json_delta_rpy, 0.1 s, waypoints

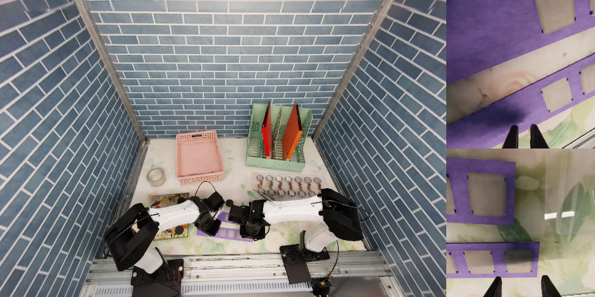R 92 -87 35, -1 -1 -100, -22 -98 1, 36. L 127 77 28, -9 -21 -97, -56 -80 23, 12. Camera -139 68 891, 66 -8 -75, -11 -99 1

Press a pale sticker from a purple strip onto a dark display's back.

{"right": {"position": {"x": 2.3, "y": 0.7, "z": -2.8}, "rotation": {"roll": 0.2, "pitch": -0.3, "yaw": -0.5}, "grip": 0.38}, "left": {"position": {"x": 1.3, "y": -6.2, "z": -6.0}, "rotation": {"roll": -2.1, "pitch": -0.8, "yaw": 0.3}, "grip": 0.00}}
